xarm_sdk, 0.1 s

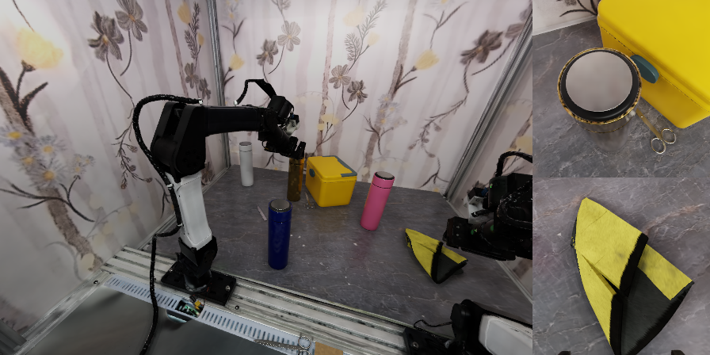R 211 -334 154, 65 -10 -75, -15 -99 0, 49. L 423 145 252, 70 -26 -66, -35 -94 0, 99. Camera -283 25 536, 84 25 -48, 29 -96 0
right.set_servo_cartesian([210.6, -333.9, 154.2, 179.9, -41.2, -8.4])
right.set_gripper_position(417)
left.set_servo_cartesian([423.4, 145.4, 252.4, 179.7, -48.3, -20.2])
left.set_gripper_position(833)

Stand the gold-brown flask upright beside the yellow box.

right.set_servo_cartesian([210.4, -333.8, 154.3, 180.0, -41.2, -8.4])
right.set_gripper_position(425)
left.set_servo_cartesian([421.5, 157.1, 255.2, 180.1, -48.7, -19.3])
